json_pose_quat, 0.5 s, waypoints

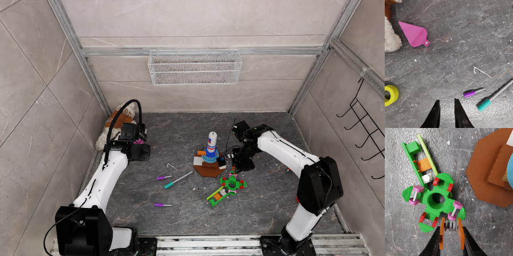R 285 -132 120, -7 21 -98, 98 22 -2, 26. L 338 281 176, 49 -4 -87, -11 -99 -2, 18. Camera -122 67 897, 64 -1 -77, -1 -100 0
{"right": {"position": [0.285, -0.132, 0.120], "rotation": [0.094, -0.624, -0.774, -0.060], "gripper": 0.026}, "left": {"position": [0.338, 0.281, 0.176], "rotation": [0.005, 0.965, -0.055, 0.257], "gripper": 0.018}}

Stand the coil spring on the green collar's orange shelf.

{"right": {"position": [0.225, -0.074, 0.116], "rotation": [0.111, -0.501, -0.856, -0.067], "gripper": 0.020}, "left": {"position": [0.338, 0.281, 0.177], "rotation": [0.006, 0.965, -0.055, 0.257]}}
